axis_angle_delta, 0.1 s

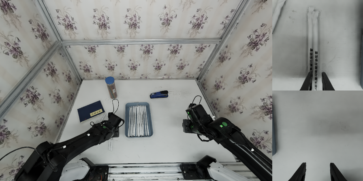R 204 -245 166, 46 -4 -89, -9 -100 0, 40. L 227 205 33, 40 4 -92, 6 -100 -2, 16. Camera -60 51 789, 65 -1 -76, -2 -100 0

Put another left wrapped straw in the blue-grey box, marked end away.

right position: 0.0 0.0 0.0; rotation: -0.19 0.60 -0.78 0.1; gripper: 4.0
left position: 0.0 -0.2 0.1; rotation: -0.75 -0.24 -0.62 0.7
